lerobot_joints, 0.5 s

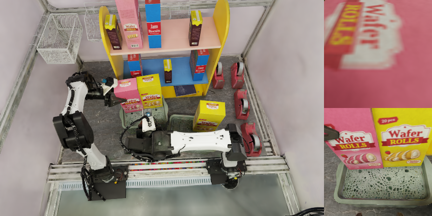R joints 86 103 97 -60 56 69, 165 83 257, 84 17 -52, 13 -99 -11, 32. L joints 8 101 86 -80 70 97, 331 191 241, 8 -94 -33, -100 -8 -2, 61. Camera -155 24 992, 47 -2 -88, -7 -100 -2
{"right_j1.pos": 86.4, "right_j2.pos": 103.5, "right_j3.pos": 97.2, "right_j4.pos": -60.3, "right_j5.pos": 55.7, "right_j6.pos": 68.9, "right_grip.pos": 34, "left_j1.pos": 7.6, "left_j2.pos": 101.3, "left_j3.pos": 85.9, "left_j4.pos": -79.7, "left_j5.pos": 70.1, "left_j6.pos": 97.0, "left_grip.pos": 66}

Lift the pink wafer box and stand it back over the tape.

{"right_j1.pos": 86.4, "right_j2.pos": 103.5, "right_j3.pos": 97.2, "right_j4.pos": -60.3, "right_j5.pos": 55.7, "right_j6.pos": 68.9, "right_grip.pos": 33, "left_j1.pos": 7.0, "left_j2.pos": 103.5, "left_j3.pos": 89.3, "left_j4.pos": -81.1, "left_j5.pos": 68.6, "left_j6.pos": 96.5, "left_grip.pos": 54}
